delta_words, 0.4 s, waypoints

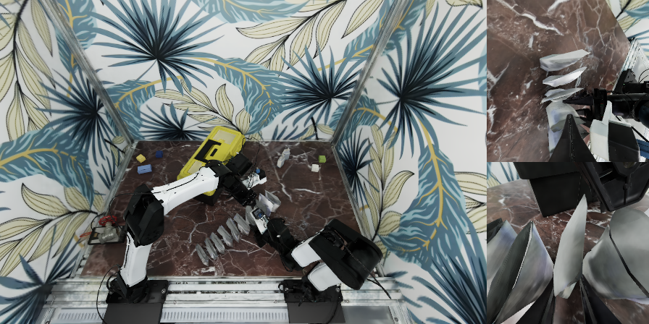R 49 855 355, -54 52 66, 77 0 63, 32. L 42 761 400, 54 84 -8, 52 -41 -75, 0. Camera 894, 0 78 62, 100 0 0

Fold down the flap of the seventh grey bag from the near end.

R right 0 close 27 L right 0 tipaway 0
